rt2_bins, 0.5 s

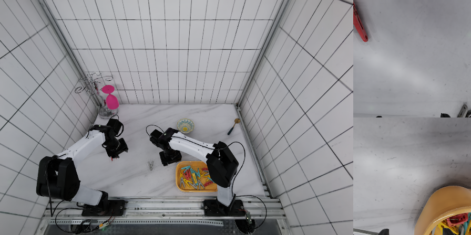R 202 -35 105, -3 -2 -100, 32 -95 1, 47. L 260 247 97, 6 -10 -99, 55 -83 12, 46. Camera -134 -63 887, 64 0 -77, 0 -100 0

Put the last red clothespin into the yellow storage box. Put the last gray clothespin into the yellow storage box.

0 138 174 125 129 125 115 125 140 171 126 139 135 134 125
